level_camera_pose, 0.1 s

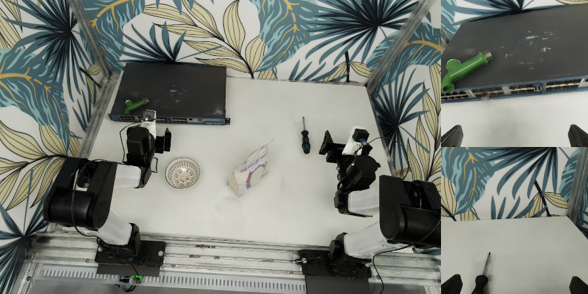R 409 722 480, 12 8 99, 99 2 -12, 93. L -221 773 534, -1 39 92, 99 14 -5, 93. Camera 869, 2 86 52, 100 -2 0
R602681370512508599599502488093 L445693383499539592599514495093

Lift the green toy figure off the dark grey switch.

L444693384500541591599516493093
